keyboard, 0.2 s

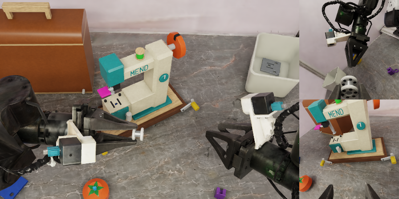R 156 496 286, -66 32 68, 75 30 59, 39. L -19 434 244, 100 1 -5, -4 73 -68, 21. Camera 681, 3 81 59, 100 -4 0

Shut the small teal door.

R> a15 r24 s11 k1 q5 j5 L> d9 f2 s11 k2 e1 l1 x10
